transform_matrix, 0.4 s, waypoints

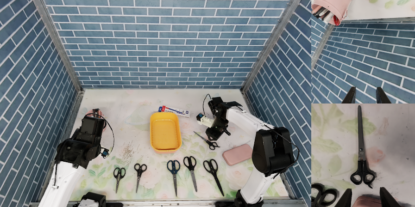R 331 -245 75, 2 -2 -100, 70 -71 2, 36. L 218 382 264, 53 62 -59, -85 41 -33, 26. Camera -118 78 887, 64 -2 -77, -1 -100 2
right matrix: 0.714 0.700 0.020 0.331 0.700 -0.713 -0.016 -0.245 0.003 0.025 -1.000 0.075; gripper: 0.036
left matrix: -0.039 -0.850 0.526 0.218 -0.672 0.411 0.615 0.382 -0.739 -0.329 -0.587 0.264; gripper: 0.026

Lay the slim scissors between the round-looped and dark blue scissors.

right matrix: 0.702 0.712 -0.012 0.330 0.712 -0.702 -0.006 -0.244 -0.013 -0.005 -1.000 0.069; gripper: 0.035
left matrix: -0.039 -0.850 0.525 0.218 -0.672 0.411 0.616 0.382 -0.740 -0.329 -0.587 0.264
